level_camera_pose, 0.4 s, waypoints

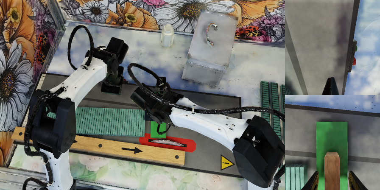R 49 811 339, 4 91 42, 100 -1 -6, 47. L -114 812 441, 4 98 18, 15 -19 97, 0. Camera 896, -2 89 45, 100 2 0
R512703335504591542600499494047 L471703360504598518515481597000

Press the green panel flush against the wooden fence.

R515688333504591540600498494087
